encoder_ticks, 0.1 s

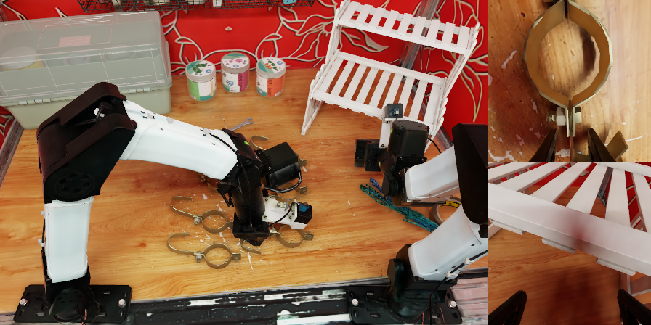R joints 0 82 17 38 8 -4, 352 -335 72, 88 -16 -46, -12 -99 12, 91. L joints -65 110 70 -42 4 29, 144 -35 15, -2 -16 -99, -100 7 1, 30. Camera -254 -4 708, 65 -1 -76, 0 -100 1
2044,2981,2237,2480,2141,2004,91,1310,3297,2843,1567,2094,2376,30

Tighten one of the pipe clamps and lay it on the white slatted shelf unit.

2044,2981,2237,2480,2141,2004,91,1310,3295,2841,1568,2093,2372,0
